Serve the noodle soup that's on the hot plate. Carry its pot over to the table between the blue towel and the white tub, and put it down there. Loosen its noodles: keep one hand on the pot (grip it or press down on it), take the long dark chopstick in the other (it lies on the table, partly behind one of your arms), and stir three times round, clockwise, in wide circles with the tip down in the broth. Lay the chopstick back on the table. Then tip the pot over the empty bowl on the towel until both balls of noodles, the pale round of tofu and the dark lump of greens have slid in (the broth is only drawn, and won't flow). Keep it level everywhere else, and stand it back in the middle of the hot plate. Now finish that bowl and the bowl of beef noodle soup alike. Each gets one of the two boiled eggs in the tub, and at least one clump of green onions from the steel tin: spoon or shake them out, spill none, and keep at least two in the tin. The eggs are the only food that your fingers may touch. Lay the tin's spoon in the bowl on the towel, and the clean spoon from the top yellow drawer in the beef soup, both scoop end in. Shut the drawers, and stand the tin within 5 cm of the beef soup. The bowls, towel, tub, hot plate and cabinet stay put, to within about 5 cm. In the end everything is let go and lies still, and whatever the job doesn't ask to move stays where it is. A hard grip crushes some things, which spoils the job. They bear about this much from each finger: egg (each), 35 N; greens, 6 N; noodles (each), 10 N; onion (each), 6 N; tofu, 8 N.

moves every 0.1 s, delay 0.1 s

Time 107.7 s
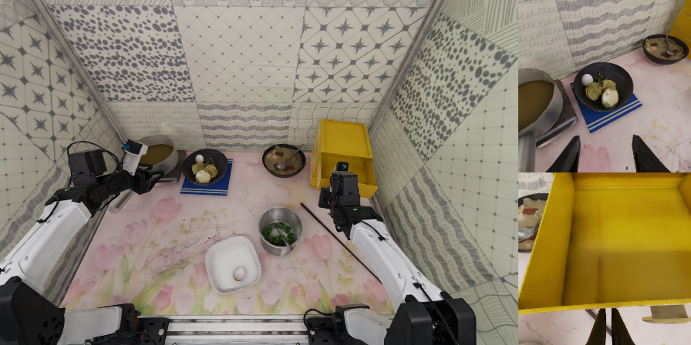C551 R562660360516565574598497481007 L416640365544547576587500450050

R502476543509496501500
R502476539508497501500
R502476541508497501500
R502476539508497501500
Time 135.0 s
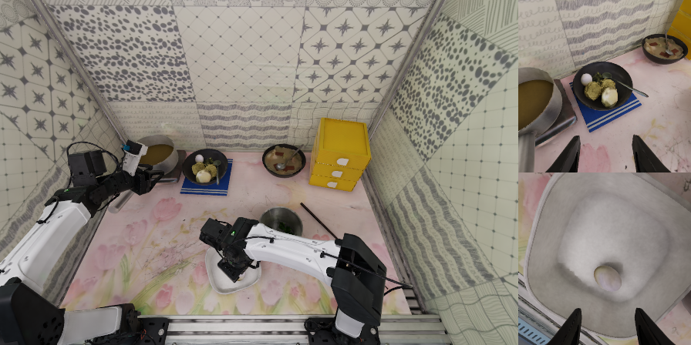C551 R482682301491600503563503578050 L416641365544548576587499450050

R499506500499483502500
R500508501499479502500
R499509503499476503500
R497508503499475505500
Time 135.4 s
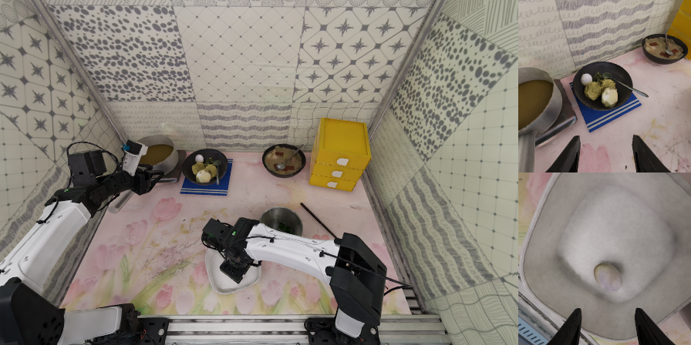C551 R483683301492600500553504585050 L416641365544548576587499450050

R496508502499474505500
R495508502499473505500
R495508502499473505500
R495509502498473505500
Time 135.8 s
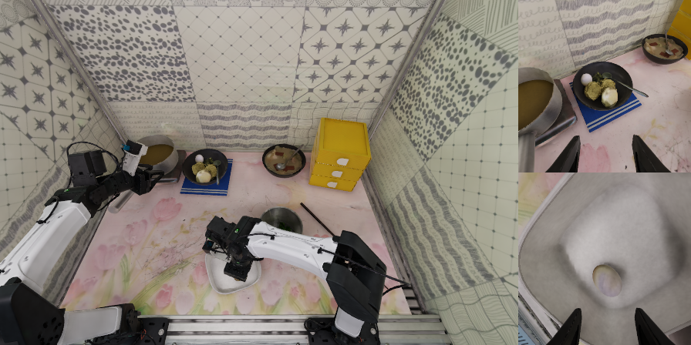C551 R483686301490599496528507596050 L416641365544548576587499450050

R496510501498473505500
R496511501498473506500
R496515499498478505500
R495518499498483505500
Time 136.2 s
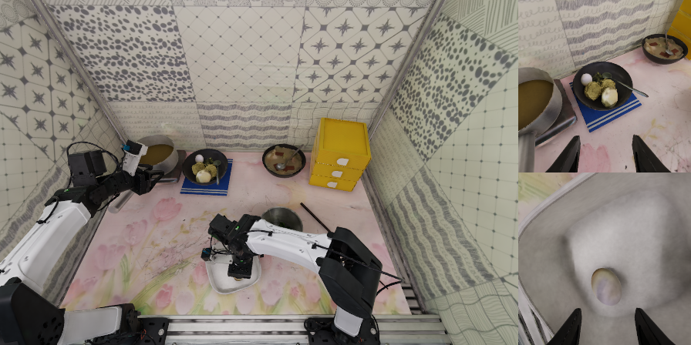C551 R483689301489599491503509599050 L416641365544548576587499450050

R494518498499487504500
R495512499499492504500
R494509500500495504500
R494508500500497504500
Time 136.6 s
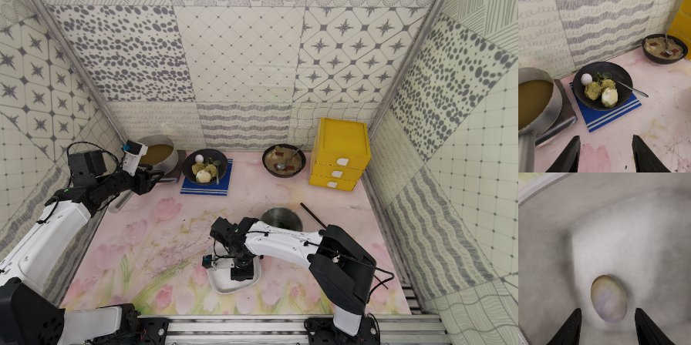C551 R483694301489599488491511599050 L416641365544548576587499450050

R495510500499498503500
R496511499499498503500
R496510499499498502500
R496510499499498503500
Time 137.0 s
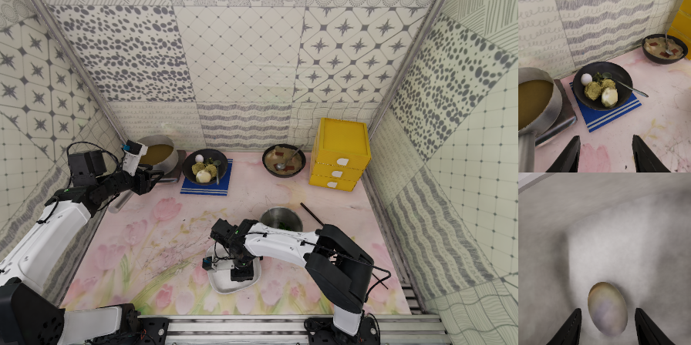C551 R482697301489599488488510599050 L416641365544548576587499450050

R496507499499498503500
R497505499
R497502499
R496501500
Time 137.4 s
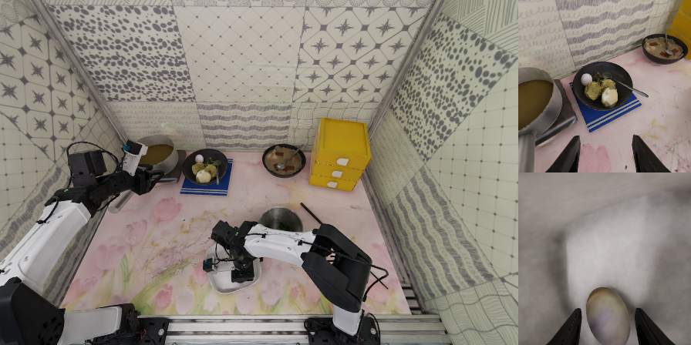C551 R482699301488599488487510599050 L416641365544548576587499450050

R497501499
R498501499
R498501499499500501495
R499501500499500501495
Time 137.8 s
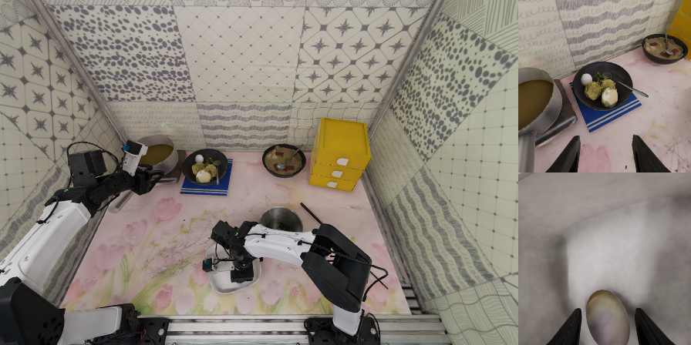C551 R481699300487598488486510598050 L416641365544548576587499450050

R500500500500501500494
R500500500500501500494
R500500500500500500494
R500500500500500500494
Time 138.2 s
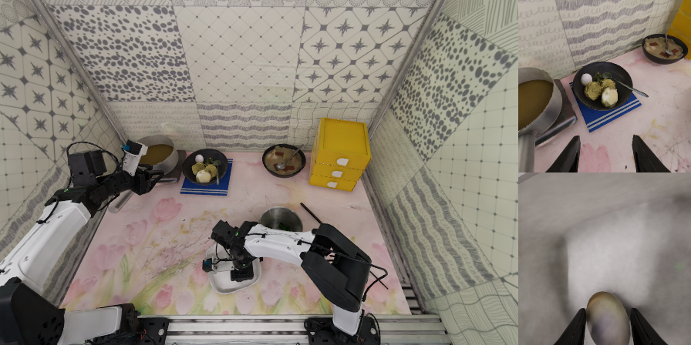C551 R481699300487598487486511598042 L416641365544548576587499450050

R500499500500500500494
R500500500500500500494
R500499501500500500494
R501500501500501500494
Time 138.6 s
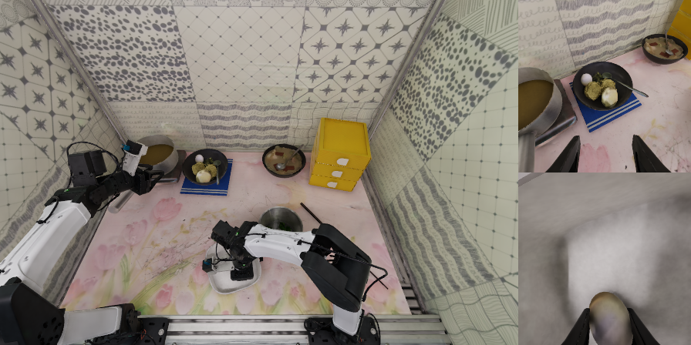C551 R481699300486598487486511598033 L416641365544548576587499450050

R500499501500501500494
R500500500500500500494
R500500500500500500494
R500500500500500500495
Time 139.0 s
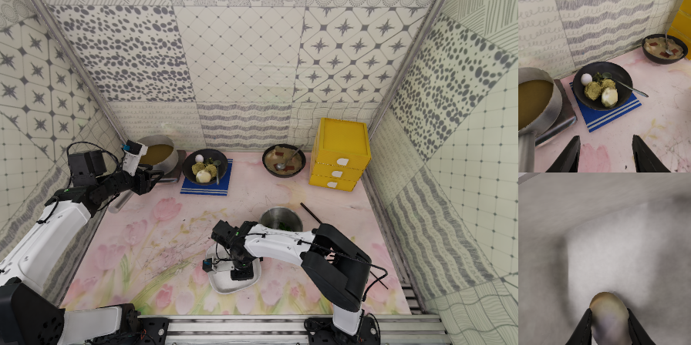C551 R481699300486598487486511598029 L416641365544548576587499450050

R500500500500500500507
hold
hold
hold
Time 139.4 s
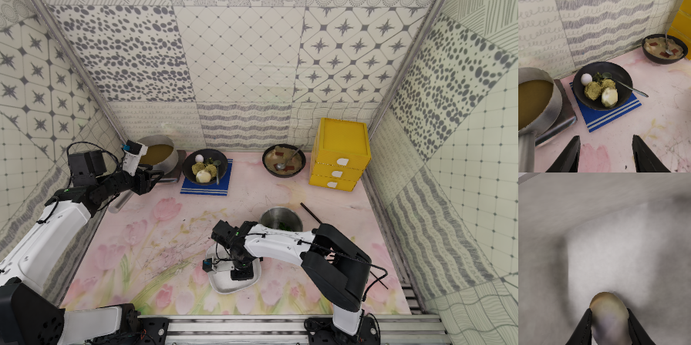C551 R481699300486598487486511598029 L416641365544548576587499450050

hold
R499482502501502501500
R498465503502505501500
R494444512504509504500
R490426521506512506500
R489435531507514507500
R491453537506514505500
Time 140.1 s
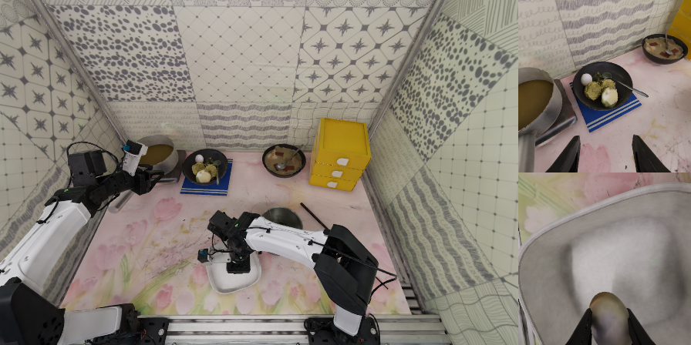C551 R478686305481598491493508599029 L416641365544548576587499450050

R495472538505514503500
R497484529504511501500
R494489531504511502500
R491489535505512503500
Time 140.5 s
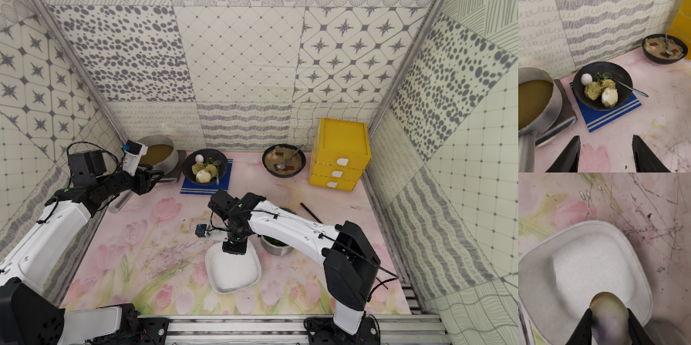C551 R476677315476597498506504600029 L416641365544548576587499450050

R488485544506514504500
R489486537506511504500
R492486538507512505500
R495487540507513505500
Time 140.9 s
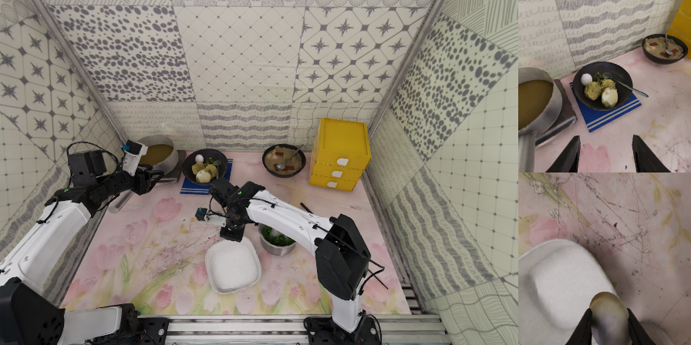C551 R473675325473596503516502599029 L416641365544548576587499450050

R494486549508515507500
R493487541508512506500
R495488541508513507500
R497489543509514507500
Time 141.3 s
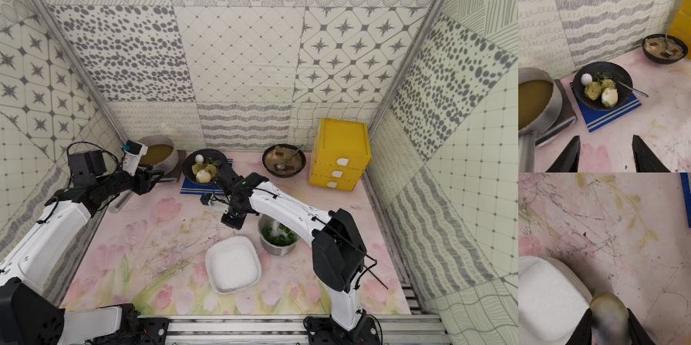C551 R474674337471595510530499595029 L416641365544548576587499450050

R498488549510515508500
R503488555511517509500
R504487556512518509500
R504487554512517509500
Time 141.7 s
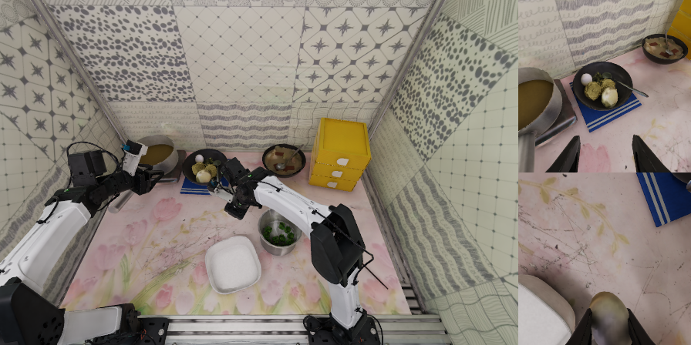C551 R476674349468593519543497590029 L416641365544548576587499450050

R503487554512517510500
R504487556512517510500
R504485556512517510500
R506484557513518510500
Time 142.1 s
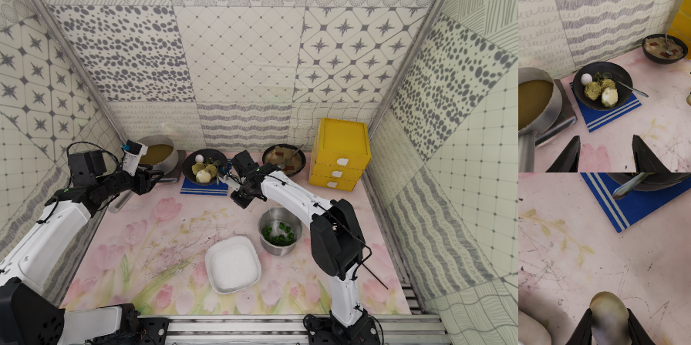C551 R481675362467590529558495581029 L416641365544548576587499450050

R507483557513518510500
R507483555513518509500
R511482555513518509500
R514481554514518509500
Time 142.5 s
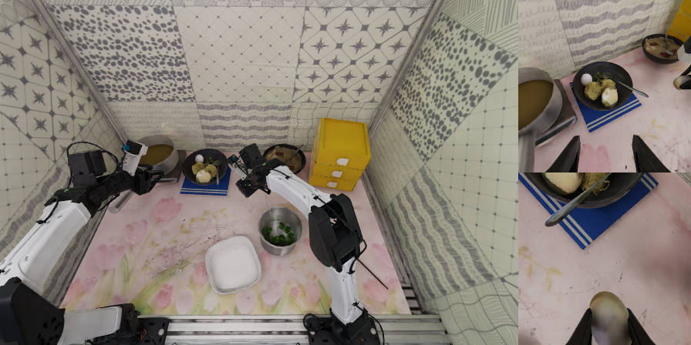C551 R485675376468586540571494570029 L416641365544548576587499450050

R517480553514518509500
R521479552514518509500
R524478551514518509500
R526478549514517509500
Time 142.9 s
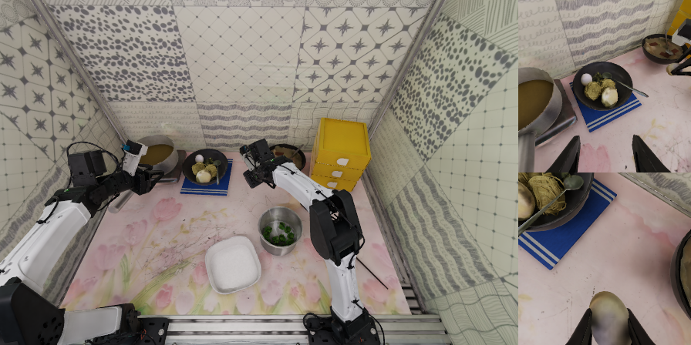C551 R493675387470582550582495557029 L416641365544548576587499450050

R518478540513513508500
R520478538513513507500
R522478538513513507500
R528478541513515507500
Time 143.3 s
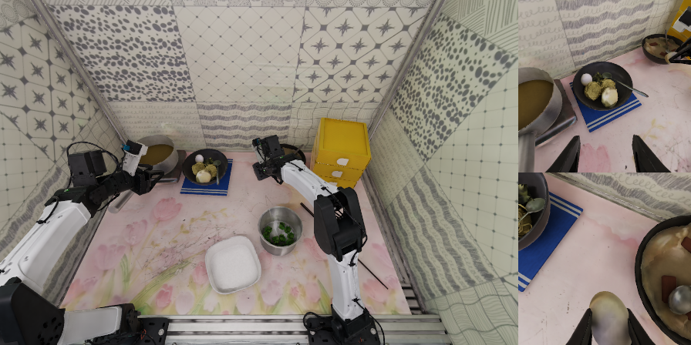C551 R501674396473577558589497546029 L416641365544548576587499450050

R525481536511513506500
R523484539511512506500
R518484540511510505500
R516483541512509505500
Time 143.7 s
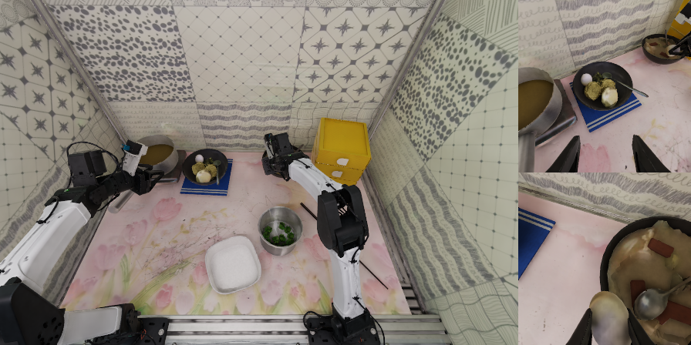C551 R510674404477574563594499535029 L416641365544548576587499450050

R514484537511507504500
R510484533510505503500
R504485530510503503500
R501485527509503502500
